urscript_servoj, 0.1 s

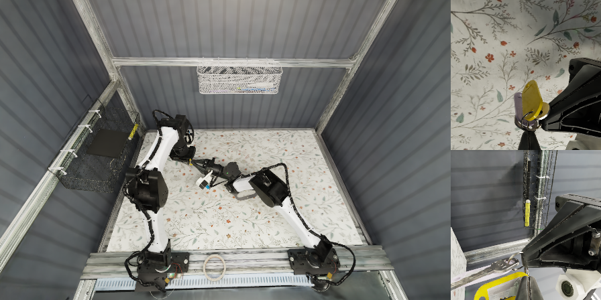R joints 44 153 95 82 -34 -75, 392 199 151, 17 92 34, -4 -34 94, 1. L joints -9 114 112 -85 6 2, 382 225 167, 3 -11 -99, -19 -98 10, 2. Camera -119 67 876, 63 -2 -78, -3 -100 1
servoj([0.7662, 2.6704, 1.6590, 1.4285, -0.5906, -1.3163]) # right
rq_move(252) # right
servoj([-0.1622, 1.9983, 1.9622, -1.4828, 0.1056, 0.0293]) # left
rq_move(251) # left

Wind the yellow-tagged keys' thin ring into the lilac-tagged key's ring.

servoj([0.7672, 2.6749, 1.6750, 1.4104, -0.6073, -1.3167]) # right
rq_move(255) # right
servoj([-0.1641, 1.9943, 1.9601, -1.4730, 0.1036, 0.0263]) # left
rq_move(255) # left
